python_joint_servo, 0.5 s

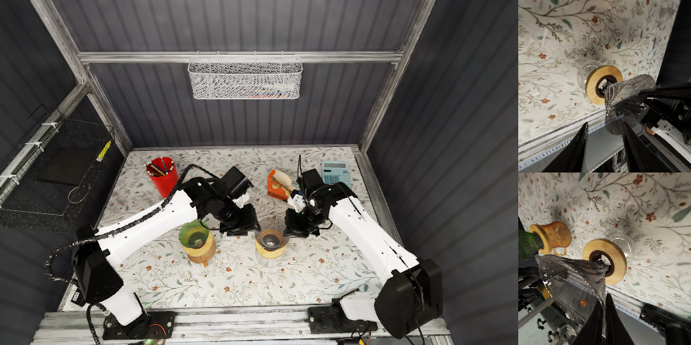R joints 21 76 65 -69 -26 24, 208 -147 171, 0 47 -88, -1 -88 -47, 4. L joints -50 98 91 -61 19 -54, 211 -38 198, -1 -49 -87, -1 -87 49, 43. Camera -127 -57 884, 63 -1 -77, -3 -100 -1
right.servo_j([0.361, 1.331, 1.143, -1.199, -0.460, 0.426])
right.gripper.move(0.004)
left.servo_j([-0.877, 1.703, 1.587, -1.058, 0.329, -0.934])
left.gripper.move(0.043)

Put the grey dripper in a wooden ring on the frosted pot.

right.servo_j([0.358, 1.331, 1.122, -1.160, -0.463, 0.425])
right.gripper.move(0.000)
left.servo_j([-0.899, 1.739, 1.530, -0.961, 0.303, -0.971])
left.gripper.move(0.024)
